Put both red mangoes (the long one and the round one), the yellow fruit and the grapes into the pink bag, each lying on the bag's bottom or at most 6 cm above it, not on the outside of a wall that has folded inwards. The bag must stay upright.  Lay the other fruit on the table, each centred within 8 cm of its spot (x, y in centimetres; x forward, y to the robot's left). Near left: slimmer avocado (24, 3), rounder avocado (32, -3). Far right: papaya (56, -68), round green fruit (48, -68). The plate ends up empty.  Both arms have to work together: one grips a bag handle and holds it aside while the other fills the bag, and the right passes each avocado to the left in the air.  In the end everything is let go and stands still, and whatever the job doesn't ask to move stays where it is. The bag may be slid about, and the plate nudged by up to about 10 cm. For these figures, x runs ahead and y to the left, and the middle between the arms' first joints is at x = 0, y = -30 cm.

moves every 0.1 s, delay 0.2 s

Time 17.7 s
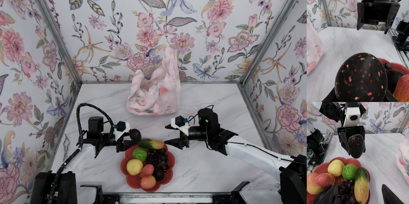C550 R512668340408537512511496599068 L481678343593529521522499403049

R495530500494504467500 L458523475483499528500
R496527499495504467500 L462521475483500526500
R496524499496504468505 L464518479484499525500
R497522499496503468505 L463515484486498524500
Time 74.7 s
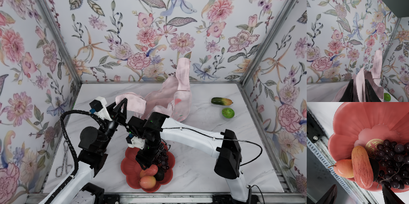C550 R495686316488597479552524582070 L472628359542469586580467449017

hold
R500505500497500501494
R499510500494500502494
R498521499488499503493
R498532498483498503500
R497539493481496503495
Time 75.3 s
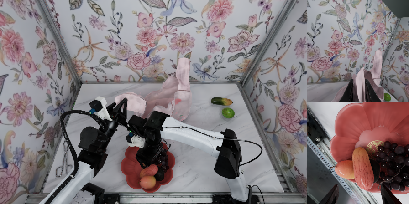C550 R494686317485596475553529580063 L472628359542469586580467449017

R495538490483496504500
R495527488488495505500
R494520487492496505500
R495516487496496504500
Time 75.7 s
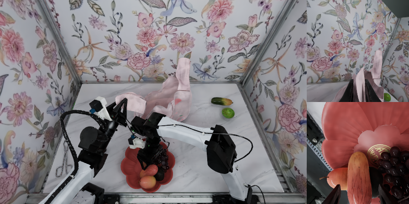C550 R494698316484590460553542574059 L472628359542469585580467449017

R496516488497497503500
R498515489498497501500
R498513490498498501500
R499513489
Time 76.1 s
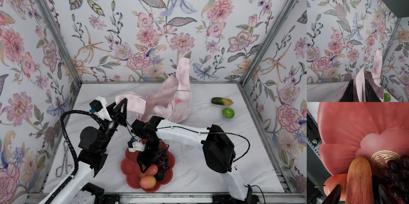C550 R493702315481589457551546573059 L472628359542469585580467449017

R500514487498498499500
R500514486498498499500
R499513486498498499500
R501511488498498499500
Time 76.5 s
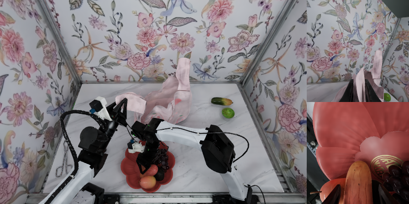C550 R492704314480588458550546573059 L472628359542469585580467449017

R501508490498498498500
R502506490498498498494
R503506490498498498494
R503504491498498498488
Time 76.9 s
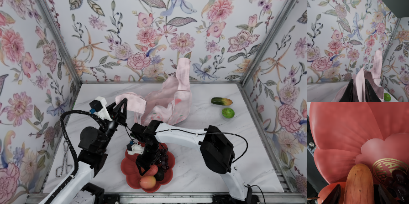C550 R491706314480588457550547573056 L472628359542469585580467449017

R503504491498498499488
R503504492498499499488
R503504493499499499488
R503502496499499499488
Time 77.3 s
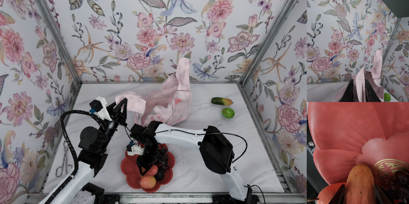C550 R491707312481588456549547573044 L472628359542469585580467449017

R503502497500499498488
R503502497500499498488
R503502497500499498494
R503502498500499498494
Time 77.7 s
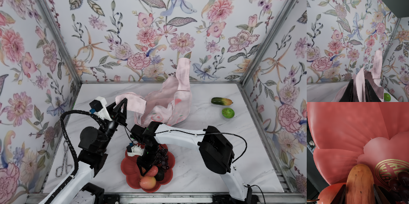C550 R491707312480587456549548573041 L472628359542469585580467449017

R503502498500500498494
R503502498500500498504
R503502498
R503502498
R503502498
R503502498
R503502498
R503502499
R507492501 L503501492503500500490
R512482503 L505501485505500501490
R517469506 L507503481506500502490
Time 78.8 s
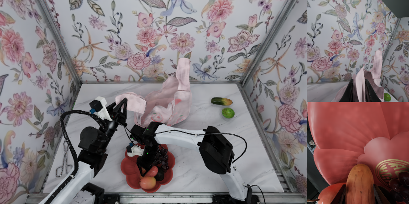C550 R491707312480587456549548573041 L472628359542469585580468449017

R522456510 L505506481506499503490
R521448514502499501500 L503507485505498503490
R520440518507497504500 L501509492503498503490
R522438520511495504500 L499508496501498503490
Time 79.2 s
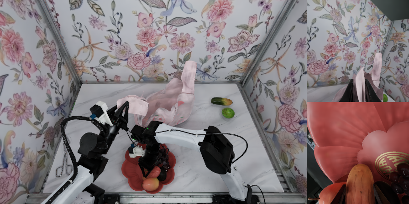C550 R495702311486587452550548572041 L475627352544463582579471445017

R521444518512494504500 L498507499501498502490
R522450517516491504500 L499509501499498503490
R523455518519489503500 L500510501499498503490
R523456519523487504500 L500511501499498503490
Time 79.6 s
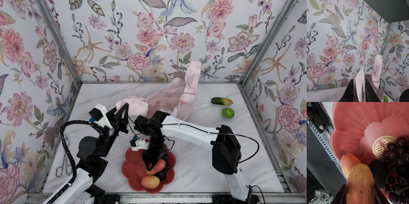C550 R500689314486590459545543579041 L475626351543460581579473445017

R522454520525486506500 L500510501
R522454520526485507500 L500506500
R520454518526484507500
R519457517526484506500
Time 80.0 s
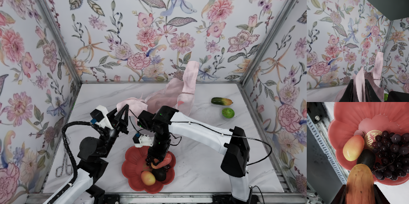C550 R506680318488596475533528590041 L474628351543462582581474447017

R519458518527485505500
R520458519527485505500
R521457519527485504500
R522457519527485503500
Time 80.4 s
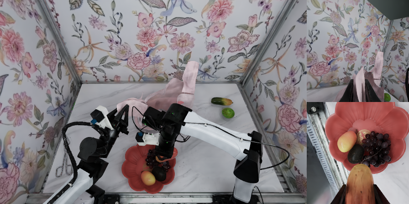C550 R510671320487599494517508598041 L475628351543462582581475447017

R522458519527485502500
R522458519527485502500
R522457519526485501500
R522456519526485501500
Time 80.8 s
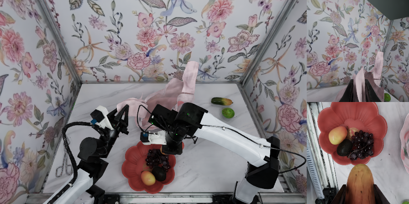C550 R516661323485598513501487599041 L474628351543462582581475447017

R522456519526484500500
R521453520527484501500
R521451520527484501500
R515451530525488503500
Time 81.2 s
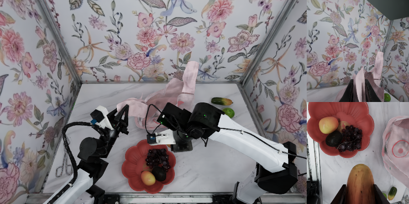C550 R522653326484594530484468593041 L474628351543462582581475446017

R508452539524491504500
R502457541520495505500
R499461543517499506500
R496468540513501505500
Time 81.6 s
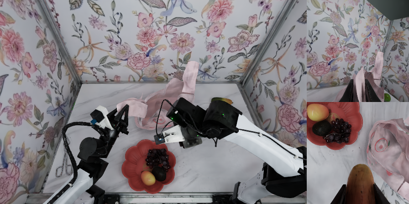C550 R525643332479588543472453584041 L474628351543462582581475446017

R494473538511502505500
R495475534510503505500
R498476528509503505500
R499475525509503506500
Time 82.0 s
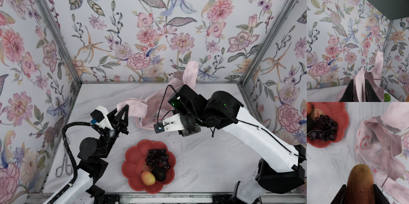C550 R523639340479585548472448581041 L474628351543462582581475446017

R500476523509503506500
R501478522508503506500
R500478522508504505500
R500478522508504506500
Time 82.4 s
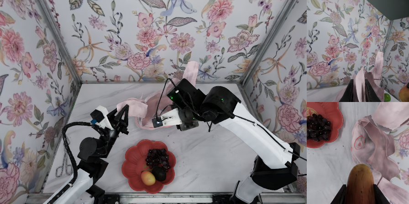C550 R522637344478584550472446579041 L474628351543462582581475446017

R500479521508504505500
R503481518507504505500
R503481516507503505500
R504482514506503505500
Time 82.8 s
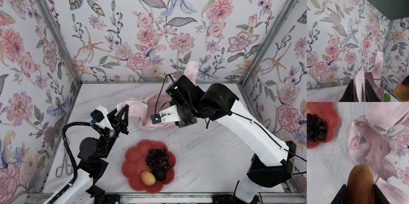C550 R521636347478583551473445579041 L474628351543462582581475446017

R504482513506503505500
R503482512506503505500
R503483511506503505500
R503485510505503504500
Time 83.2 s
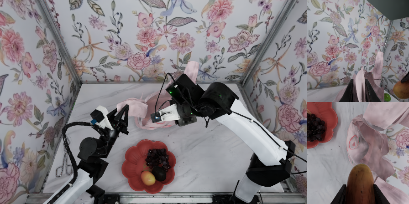C550 R521635348478583552473444578041 L474628351543462582581475446017

R502489507504502503500
R501492504503501502500
R500497502
hold
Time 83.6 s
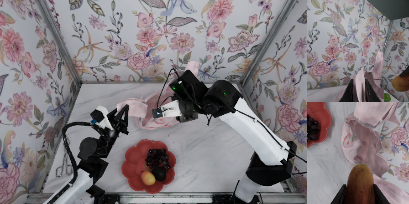C550 R522632350476580555477440577041 L474628351543462582581475446017

hold
hold
hold
R499501504501496500500
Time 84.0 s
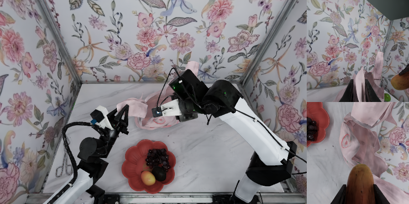C550 R522632351476579556477439576041 L474628351543462582581475446017

R497502508501493499500
R494504516502486498500
R490504520503480497500
R486507524503474496500
R481510525503471495500
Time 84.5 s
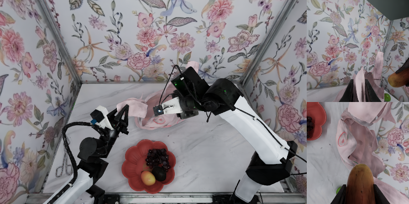C550 R523632356474578557470437572041 L474628351543462582581475446017

R478513526503469495500
R476512525503468495500
R477509523503469497500
R478507520503470498500
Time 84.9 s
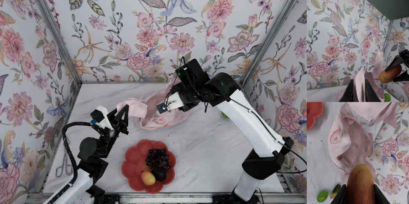C550 R521635366466578552450438561041 L474628351543462582581475446017

R479516512499477498500
R480525505496483498500
R482531499493490498500
R484534497491494498500
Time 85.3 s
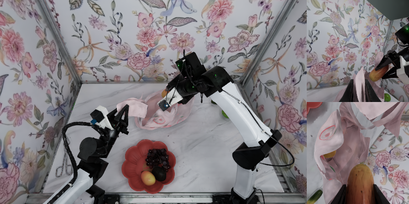C550 R517638373459578546437439548041 L474628351543462582581475446017

R485537497490498498500
R486541497489501498500
R491539493487508501500
R494534489487514503500
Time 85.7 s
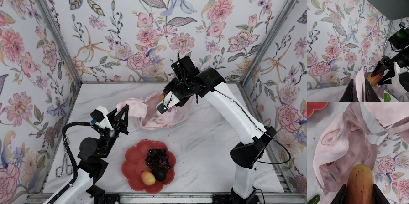C550 R515646373460582541434444550041 L474628351543462582581475446017

R496527485487519505500
R499516483489522507500
R502507483491525508500
R504504483491526508500
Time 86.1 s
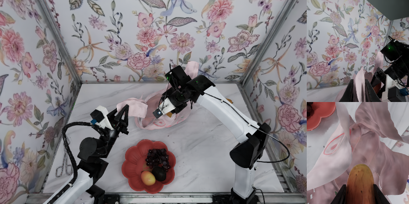C550 R515660371467588535443452566041 L474628351543462582581475446017

R505506485492527508500
R505509485491527508500
R506510485491527508500
R506507486492528509500
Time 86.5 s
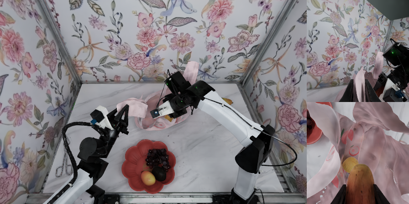C550 R517663368471589536464455582041 L474628351543462582581475446017

R506506486493528509500
R506506486493528509500
R506508488493527509500
R506512490494527508500
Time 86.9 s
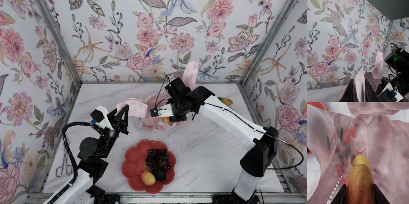C550 R520667365476590537489459591041 L474628351543462582581475446017

R506521499495525507500
R505527507497522507500
R501530516497517509500
R497531524497513511500
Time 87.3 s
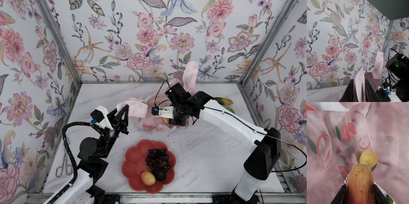C550 R522673364480591537512465593041 L474629351542462583581475447017

R493532532497510512500 L502499499
R487535532495507513500 L502499499
R482537529494503511500 L502499499
R480536525494501510500
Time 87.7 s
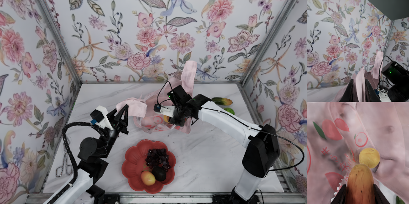C550 R524681373477589540527466590041 L474629351542462583581474447017

R483525517495500508500
R482518514496499507500
R481512513497499506500
R481512513497499505500
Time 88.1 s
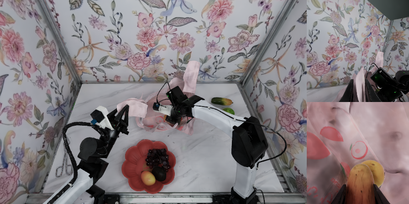C550 R521692379474589536529472591041 L475629351543462582581474447017

R484515510497498504500
R489512505497499503500
R490510503497498503500
R489508502497498503500
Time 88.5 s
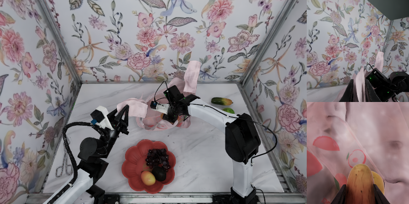C550 R517695383472589536529472591041 L475629351543462582581474447017

R487509503498498503500
R488511502497498503500
R487512501497497502500
R486511501497497502500
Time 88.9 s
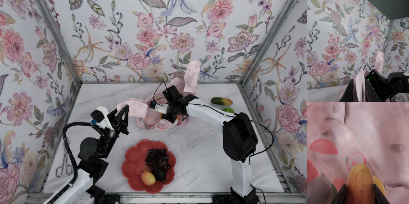C550 R516696385471589536529472591041 L475629351543462582581474447017

R488508499498497502500
R490506498498498502500
R492505497498498502500
R493506497497498502500
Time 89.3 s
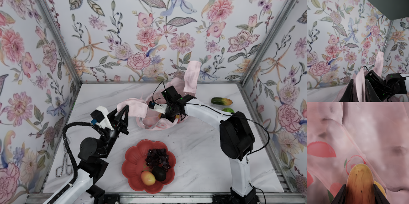C550 R515698386470588536529472592041 L475629351543462582581474447017

R493506496497498502500
R493506496497498502500
R494505497497498501500
R495504498
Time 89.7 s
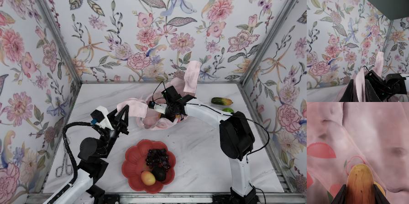C550 R514698386469588535529473592041 L475629351543462582581474447017

R497502498
R499501497
R500502496
R501501497
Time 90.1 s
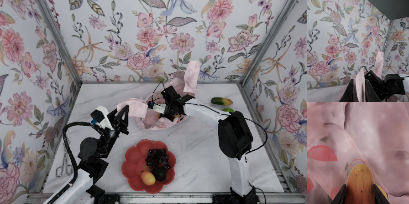C550 R513699386468588534529475592041 L475629351543462582581474447017

R501501497
R501501498
hold
hold
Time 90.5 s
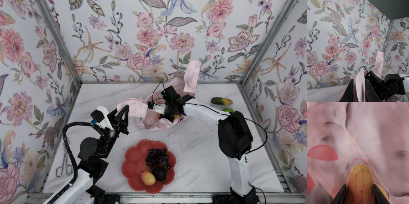C550 R513699386468589533528475593041 L475629351543462582581474447017

hold
hold
R500500500501500500530
R500500500501500500530
R500500500501500500519
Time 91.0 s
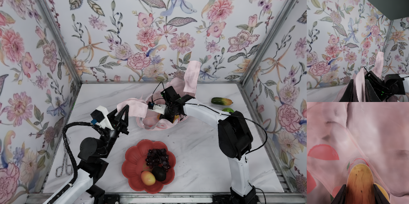C550 R513699385468589533528476593051 L475629351543462582581474447017

hold
hold
hold
R505489498502500498500
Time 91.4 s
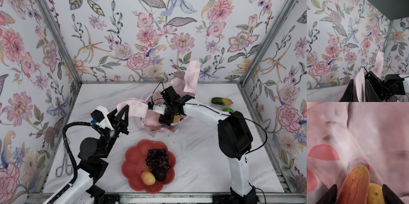C550 R513699385468589533528476593070 L475628351543462582580474447017

R510479495503500496500
R513465490505499494500
R516451486507498494500
R516445485508497494500
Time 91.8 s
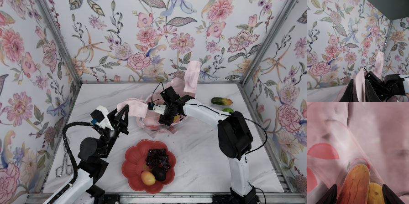C550 R514699384471590533527474593070 L475628351543462582580474447017

R516443485508496494500
R516446484507495492500
R515451484507495492500
R513449485507493491500
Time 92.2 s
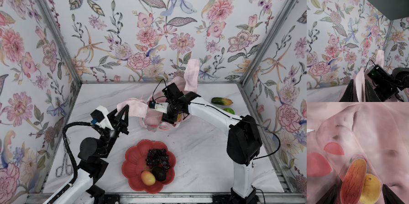C550 R517685380474589539521466592070 L475628351543462582580474446017

R512446485508491490500
R510448488508490491500
R509448487509487490500
R508447487509485488500
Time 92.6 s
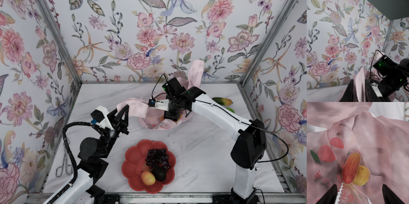C550 R518671377477587543510458590070 L475628351543462582580474446017

R507456490507487490500
R507456489507486490500
R509463488506484487500
R509472489504487488500
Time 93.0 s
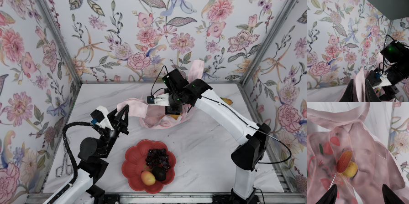C550 R517656375476584548494449586070 L475628351543462582581474447017

R511476483503489490500
R515481475500491490500
R516480473500492491500
R521476466501494496500 L498499506498500499490
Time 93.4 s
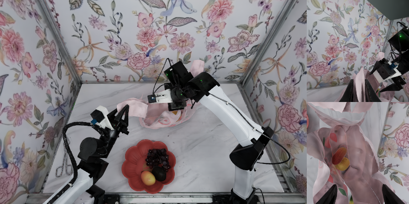C550 R518647371476584549479446582070 L475628351543462582581474447017

R527479461501496498500 L496499511496500498490
R531481457 L495499515495500498490
R532486459 L494501515494501498490
R531497462501501501500 L496504514493502498490
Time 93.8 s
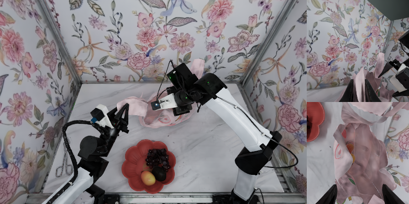C550 R523642361476585547472447580070 L474627353541462583581473448017

R532507464 L497504514492503498490
R522503477501503502500 L499505510493503498490
R511502476500506504500 L501506506495503498490
R503505473499509505500 L502507502496502499490
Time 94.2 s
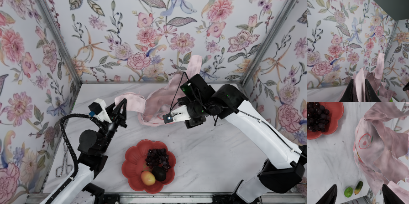C550 R533644348477586545469449580070 L472626358540465585581470449017

R501512464496512505500 L501506501497502499490
R494512464494516506500 L501506501497502499490
R488509468493520507500 L501506501497502499490
R485509473492521506500 L501506501497501500490
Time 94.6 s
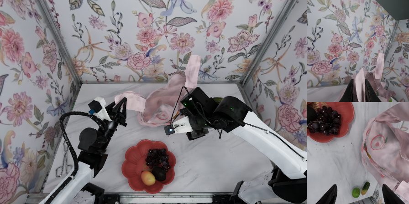C550 R531648337477587543473451583070 L472626358541466585580469449017

R485514473490523504500 L500505501
R483517474489524503500 L500504501
R484514475490523504500 L500503501
R483510475490523505500
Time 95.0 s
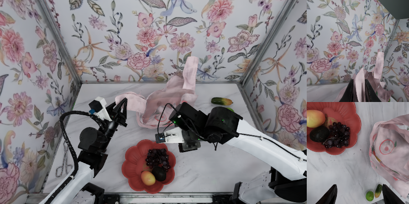C550 R523653327479590538488458590070 L473628358542468585579467449017

R482509474490523506500
R482508475491522505500
R481511474490522504500
R480512473489523504500
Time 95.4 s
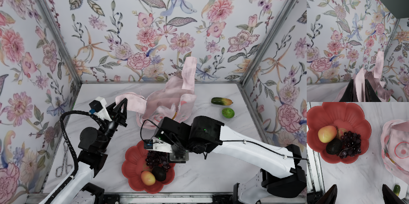C550 R515658318481592533504467594070 L473628358542468585579467449017

R481512475489522504500
R480517477488522503500
R480522480487523501500
R482520484489520500500
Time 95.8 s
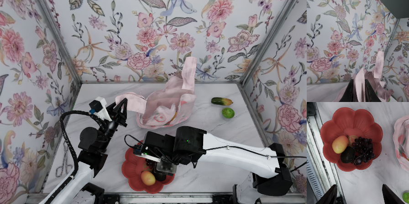C550 R507663310484595527521477595070 L473628358542468585579467449017

R483525489488519498500
R483528493488519497500
R485526497489518497500
R486527500490516496500
